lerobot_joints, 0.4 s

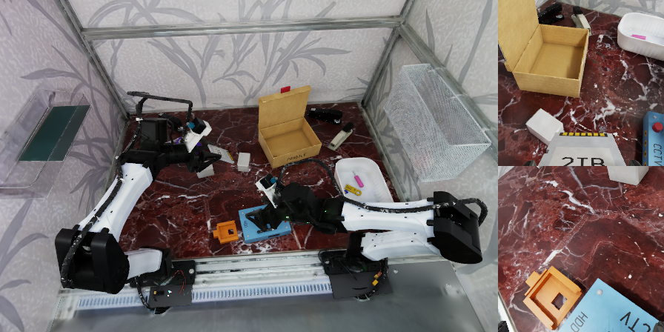R joints 63 62 26 4 1 23, 151 -3 131, 39 75 -53, 73 -61 -32, 87. L joints -10 69 56 -27 49 30, 292 121 250, 36 -83 -43, -91 -41 4, 56. Camera -199 32 872, 57 -2 -82, -6 -100 -2
{"right_j1.pos": 63.3, "right_j2.pos": 62.1, "right_j3.pos": 26.4, "right_j4.pos": 3.8, "right_j5.pos": 1.5, "right_j6.pos": 22.6, "right_grip.pos": 93, "left_j1.pos": -9.5, "left_j2.pos": 69.4, "left_j3.pos": 56.0, "left_j4.pos": -26.9, "left_j5.pos": 48.5, "left_j6.pos": 29.6, "left_grip.pos": 60}

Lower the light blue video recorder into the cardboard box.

{"right_j1.pos": 86.8, "right_j2.pos": 77.0, "right_j3.pos": 41.8, "right_j4.pos": -36.3, "right_j5.pos": 40.5, "right_j6.pos": 68.4, "right_grip.pos": 97, "left_j1.pos": -4.3, "left_j2.pos": 89.5, "left_j3.pos": 77.9, "left_j4.pos": -42.7, "left_j5.pos": 28.1, "left_j6.pos": 25.7, "left_grip.pos": 15}
